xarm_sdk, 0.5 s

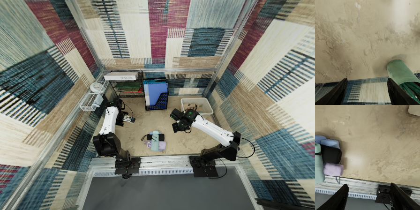R 196 -113 196, 15 2 -99, 18 -98 1, 72. L 282 344 186, 6 1 -100, -97 23 -6, 69. Camera -112 59 889, 63 -1 -78, -2 -100 -1
right.set_servo_cartesian([195.7, -113.1, 195.6, 179.4, -8.9, 10.6])
right.set_gripper_position(685)
left.set_servo_cartesian([281.7, 344.3, 185.5, -176.6, 1.5, -103.5])
left.set_gripper_position(660)

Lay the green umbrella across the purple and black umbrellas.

finish()
